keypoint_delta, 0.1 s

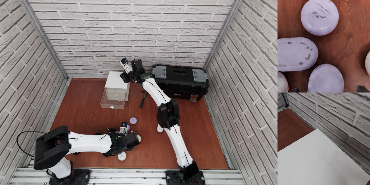R -94 677 711, -62 49 61, 70 0 71, 44. L -75 847 304, 6 87 49, 99 -1 -10, 62. Camera 884, 1 78 63, 100 -1 0

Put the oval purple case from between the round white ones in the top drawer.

R500500500503500503497500497 L497513502506500500497499503
